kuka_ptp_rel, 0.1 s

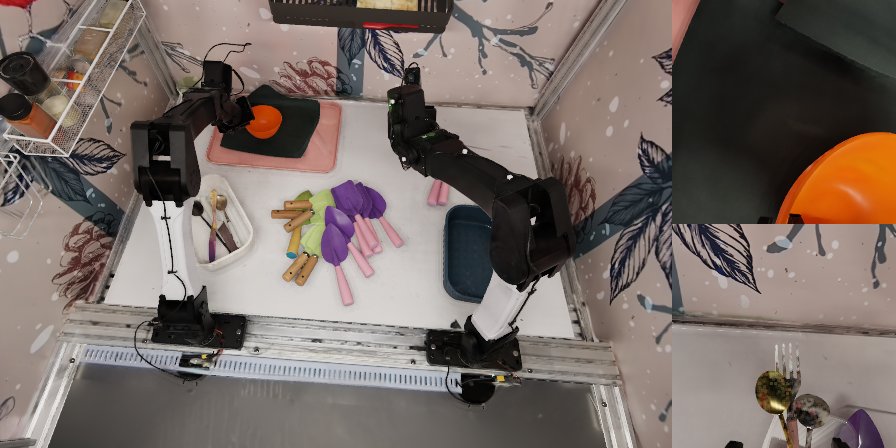R joints 29 104 78 -6 35 6, 498 -149 214, 87 -19 -45, -10 -97 22, 38. L joints 2 134 107 -29 7 -24, 581 305 61, 55 -8 -83, 32 -90 30, 5. Camera -131 -3 843, 45 2 -89, 7 -100 1

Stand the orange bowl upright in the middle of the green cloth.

R: PTP_REL {A1 -0.22, A2 0.43, A3 0.51, A4 -0.30, A5 -0.30, A6 -0.29}
R: GRIP(37.6)
L: PTP_REL {A1 0.00, A2 0.30, A3 0.23, A4 0.06, A5 0.00, A6 0.14}
L: GRIP(0.0)
